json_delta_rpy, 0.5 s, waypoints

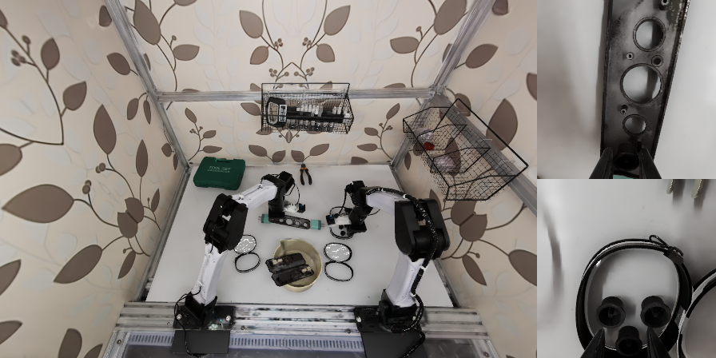R 327 -250 20, -1 10 -99, 100 0 -1, 30. L 384 49 48, 11 -4 -99, -99 5 -12, 20. Camera -145 48 887, 66 4 -75, 1 -100 -4

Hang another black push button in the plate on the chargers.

{"right": {"position": {"x": -0.2, "y": 0.0, "z": 0.0}, "rotation": {"roll": 0.0, "pitch": 0.1, "yaw": 0.0}}, "left": {"position": {"x": -3.4, "y": 4.6, "z": 4.9}, "rotation": {"roll": -0.1, "pitch": 0.9, "yaw": 0.7}, "grip": 0.18}}
